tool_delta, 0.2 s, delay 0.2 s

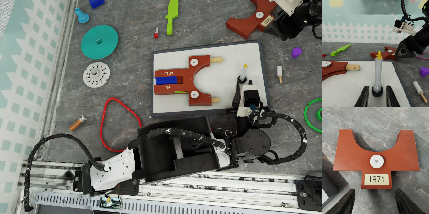R 219 671 478, -46 76 45, 69 -1 72, 62. L 101 637 264, 3 0 100, 100 -1 -3, 22. Camera 712, -19 93 32, 98 20 0

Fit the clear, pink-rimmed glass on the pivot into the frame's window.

R485537468487482531492 L523469497477497529499
